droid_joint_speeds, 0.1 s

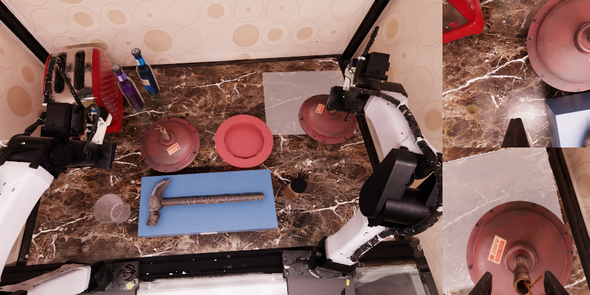R joints -12 109 87 -39 0 0, 458 -429 130, 47 -12 -88, -26 -97 -1, 51. L joints -9 81 69 -58 1 4, 313 257 175, 35 -7 -93, -21 -98 0, 0. Camera 47 -44 800, 39 -1 -92, -6 -100 -2

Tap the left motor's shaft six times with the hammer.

[0.29, -0.78, -0.50, -0.12, -0.31, -0.37, 0.45, 0.00, 0.00, 0.00, 0.00, 0.00, 0.00, 1.00]
